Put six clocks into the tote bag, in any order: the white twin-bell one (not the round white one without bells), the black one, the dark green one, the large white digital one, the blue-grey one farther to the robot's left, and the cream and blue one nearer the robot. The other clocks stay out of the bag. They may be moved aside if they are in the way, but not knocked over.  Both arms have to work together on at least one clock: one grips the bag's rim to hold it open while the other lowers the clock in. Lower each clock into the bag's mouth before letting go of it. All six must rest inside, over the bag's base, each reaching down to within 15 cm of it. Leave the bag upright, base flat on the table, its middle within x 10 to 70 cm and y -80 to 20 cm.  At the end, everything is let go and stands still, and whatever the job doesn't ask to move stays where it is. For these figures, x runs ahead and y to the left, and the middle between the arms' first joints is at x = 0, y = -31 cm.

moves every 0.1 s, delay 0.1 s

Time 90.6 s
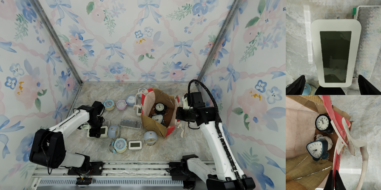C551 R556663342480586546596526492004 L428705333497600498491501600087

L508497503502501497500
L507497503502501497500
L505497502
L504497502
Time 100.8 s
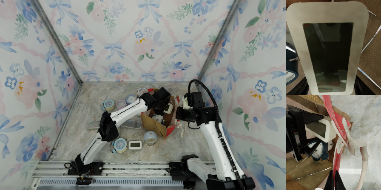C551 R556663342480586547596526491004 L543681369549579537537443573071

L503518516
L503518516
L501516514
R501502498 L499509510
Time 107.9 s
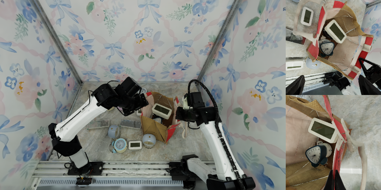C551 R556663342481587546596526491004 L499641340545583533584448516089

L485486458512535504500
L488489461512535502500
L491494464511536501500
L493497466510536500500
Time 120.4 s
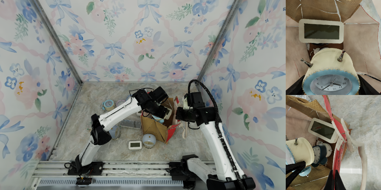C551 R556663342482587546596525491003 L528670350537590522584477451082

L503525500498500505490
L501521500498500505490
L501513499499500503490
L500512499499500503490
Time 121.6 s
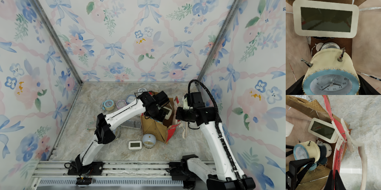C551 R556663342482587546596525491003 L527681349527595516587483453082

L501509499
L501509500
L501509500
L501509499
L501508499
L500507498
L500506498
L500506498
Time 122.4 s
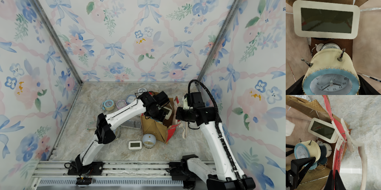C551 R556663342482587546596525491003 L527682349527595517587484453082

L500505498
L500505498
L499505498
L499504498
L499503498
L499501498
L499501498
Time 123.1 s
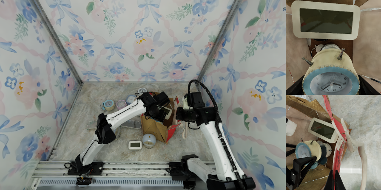C551 R556663342482587546596525491003 L527683350527595517586484452082

L499501498
L499501498
L499501498
L499501498
L499501498
L499501498
L499501498
L499500498
L499501498499500500514
L499500498499500500512
L499500498499500500510
L503491505501499497500
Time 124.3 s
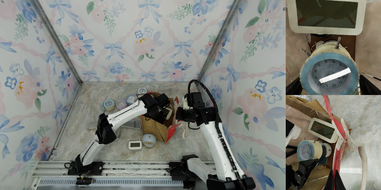C551 R556663342482587546596525491003 L526687347522597514586487451091

L504485511503498494500
L505484511504498494500
L508473511506498490500
L511460513508498486500
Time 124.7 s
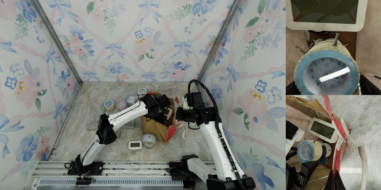C551 R556663342482587546596525491003 L527687346522597513586487451091

L511438512511498481500
L510417510514499477500
L508426507512499480500
L507421506513499478500
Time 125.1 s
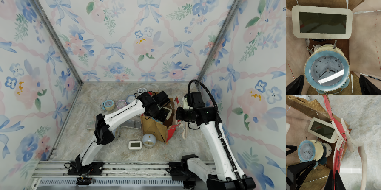C551 R556663342482587546596525491003 L529676349533592520585481450091

L505423504513499478500
L504418503514499476500
L503412503515499474500
L489428500511499482500
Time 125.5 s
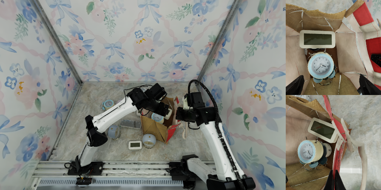C551 R556663342482587546596525491003 L530655349549581530580471448091

L476449497506498490500
L464470495501497499500
L457484494498496504500
L453492492496496507500
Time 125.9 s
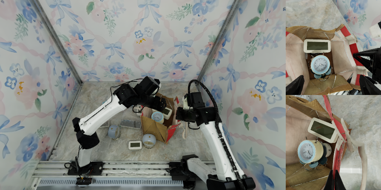C551 R556663342482587546596525491003 L524641349556574536578466447091

L451496490496497508500
L451501489495497509495
L451505489495497509495
L454510489494496508500
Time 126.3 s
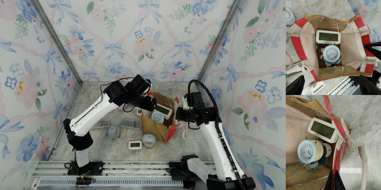C551 R556663342482587546596525491003 L510641347547581534583471453088

L456514489494496508500
L460517490494496507500
L463519491494496507500
L465521491494496507500
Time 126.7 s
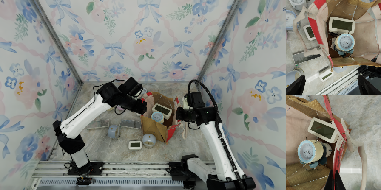C551 R556663342482587546596525491003 L496648344537588529588477459087

L466522492494496506500
L467523491494496506500
L467523492494496506500
L468522493494496505500
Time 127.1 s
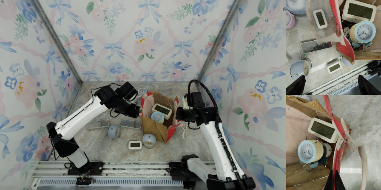C551 R556663342482587546596525491003 L486658341526594522592482465087

L468523493494496505500
L469523493494496505500
L470523493495497505500
L471523493495497505500
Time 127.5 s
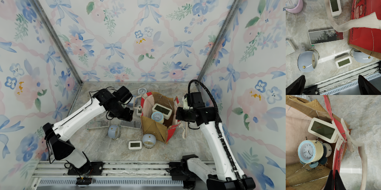C551 R556663342482587546596525491003 L475667339517597515595488472087

L470524493495497506500
L470524493495496506500
L470524494495496506500
L479515496497498503500
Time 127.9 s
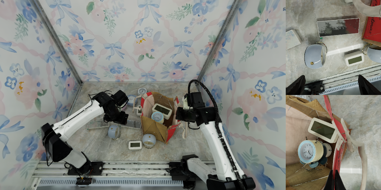C551 R556663342482587546596525491003 L466677336509599507597493476087

L481513496498498503500
L483512496499498502500
L481514495498498503500
L485509497499498502500
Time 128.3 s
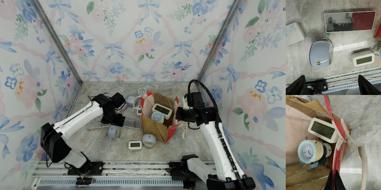C551 R556663342482587546596525491003 L460683335504600502598496479087

L489508499500499502500
L491508499
L491509498
L491508499501499502500
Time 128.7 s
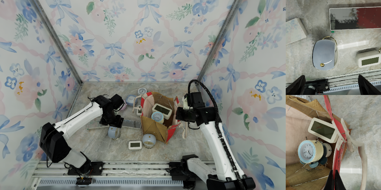C551 R556663342481587546596525491003 L457686334502600499598498481087

L492506499
L492506500
L491507499501499502500
L491505500
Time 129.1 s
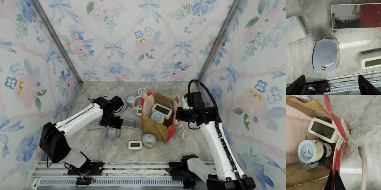C551 R556663342481587546596525491003 L456689334502600498598498481087

L493502500
L494500500
L494499500
L494499500
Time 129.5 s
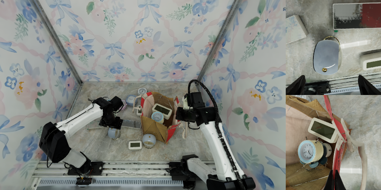C551 R556663342481587546596525491003 L455691334501600498598498481087

L494499499
L495499499
L497498499
hold
hold
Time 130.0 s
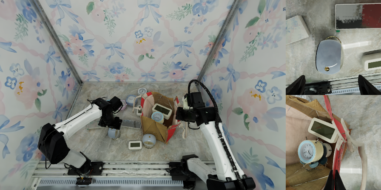C551 R556663342481587546596525491003 L454690334501600500598499481087

hold
hold
L499507499
L498513498
L499525498
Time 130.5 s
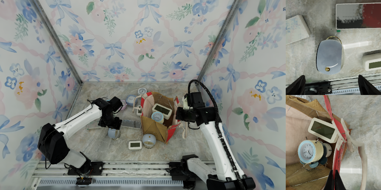C551 R556663342481587546596525491003 L454691333500600499598500482087

L501532501
L503534504
L505533507503500498500
L507526509503501498500
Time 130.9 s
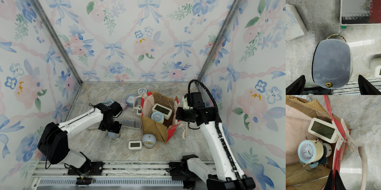C551 R556663342481587546596525491003 L452701331499600497598501482087

L507521509
L506513508501501499460
L504508506501500499460
L502506503500500500460
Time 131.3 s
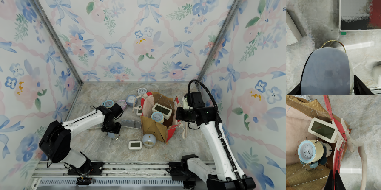C551 R556663342481587546596525491003 L453706333500600500598500481067

L502506503500500500460
L502506503500500500460
L502506502500500500460
L502495502
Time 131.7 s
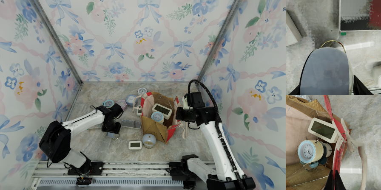C551 R556663342481587546596525491003 L453706333500600500598500481066

L501483501
L501463502
L502442502
L500451500
L496469494
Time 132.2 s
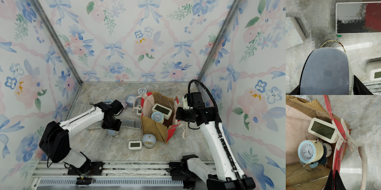C551 R556663342481587546596525491003 L455697336501600502598499481066

L493486488496500502490
L494489490497500501490
L497489494
L500489497
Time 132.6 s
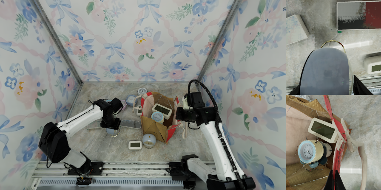C551 R556663342481587546596525491003 L454694334499600499598500481066

L501491500
L502494501
L502498500
hold
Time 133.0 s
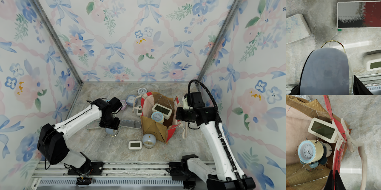C551 R556663342481587546596525491003 L453691333500600500598500481066

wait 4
L504488503502503499490
L508475504504507499490
L514464507508513498490
L518460506510518498490
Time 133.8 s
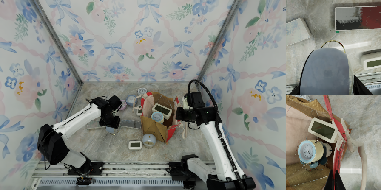C551 R556663342481587546596525491003 L455686335502600503598498479066

L518462505511522499490
L517463506513523500490
L516464508514523500490
L517464509514523500490
